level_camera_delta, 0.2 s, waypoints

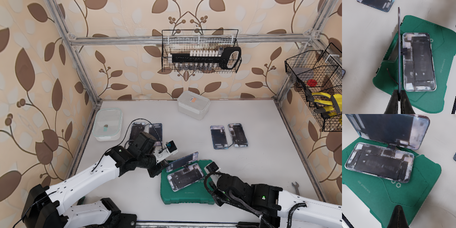R 135 781 303, -43 71 56, 79 1 61, 0. L -49 748 377, 58 78 24, 40 -1 -92, 2. Camera 893, -3 75 66, 100 4 0

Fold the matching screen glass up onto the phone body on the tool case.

R498499501500499501500 L499499500501500500498
